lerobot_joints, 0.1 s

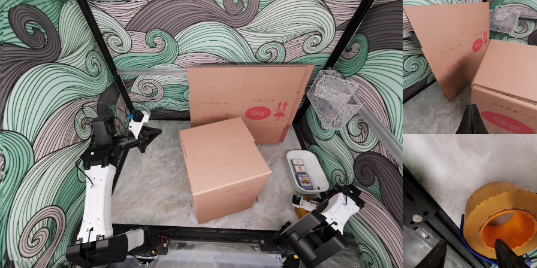R joints -60 65 43 -68 0 -116, 78 -439 79, 0 0 -100, 83 -56 0, 57. L joints 9 74 89 -46 60 28, 321 203 411, 54 -80 -25, -83 -56 0, 0. Camera -110 38 911, 64 0 -77, -2 -100 -2
{"right_j1.pos": -59.9, "right_j2.pos": 64.7, "right_j3.pos": 42.8, "right_j4.pos": -68.3, "right_j5.pos": 0.2, "right_j6.pos": -115.9, "right_grip.pos": 63, "left_j1.pos": 8.7, "left_j2.pos": 74.2, "left_j3.pos": 88.7, "left_j4.pos": -46.0, "left_j5.pos": 60.4, "left_j6.pos": 27.6, "left_grip.pos": 0}

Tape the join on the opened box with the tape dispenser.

{"right_j1.pos": -59.2, "right_j2.pos": 65.8, "right_j3.pos": 38.3, "right_j4.pos": -61.9, "right_j5.pos": 0.5, "right_j6.pos": -115.5, "right_grip.pos": 64, "left_j1.pos": 8.7, "left_j2.pos": 74.2, "left_j3.pos": 88.7, "left_j4.pos": -46.0, "left_j5.pos": 60.4, "left_j6.pos": 27.6, "left_grip.pos": 0}
